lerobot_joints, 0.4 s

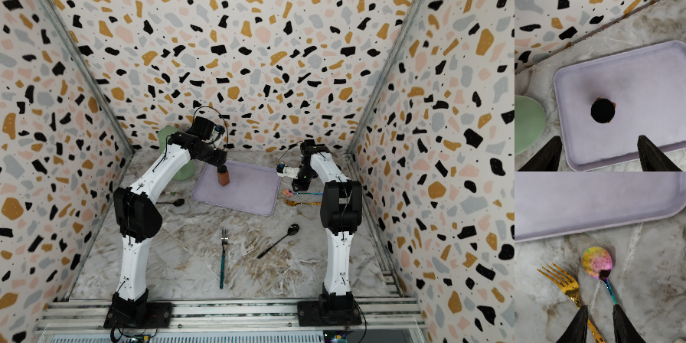R joints 3 129 109 -63 -10 -63, 466 -249 71, 12 18 -98, 92 -40 4, 23. L joints -23 128 130 -57 0 5, 521 89 200, 52 -23 -82, -45 -89 -4, 72. Camera -123 -55 886, 64 -2 -77, -1 -100 2
{"right_j1.pos": 2.7, "right_j2.pos": 128.7, "right_j3.pos": 109.5, "right_j4.pos": -63.0, "right_j5.pos": -10.0, "right_j6.pos": -62.6, "right_grip.pos": 24, "left_j1.pos": -22.5, "left_j2.pos": 128.1, "left_j3.pos": 129.6, "left_j4.pos": -56.7, "left_j5.pos": 0.2, "left_j6.pos": 5.0, "left_grip.pos": 76}

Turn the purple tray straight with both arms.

{"right_j1.pos": 13.4, "right_j2.pos": 125.5, "right_j3.pos": 106.7, "right_j4.pos": -68.0, "right_j5.pos": -3.6, "right_j6.pos": -1.5, "right_grip.pos": 31, "left_j1.pos": -19.2, "left_j2.pos": 131.3, "left_j3.pos": 123.6, "left_j4.pos": -70.7, "left_j5.pos": 0.2, "left_j6.pos": 53.7, "left_grip.pos": 48}
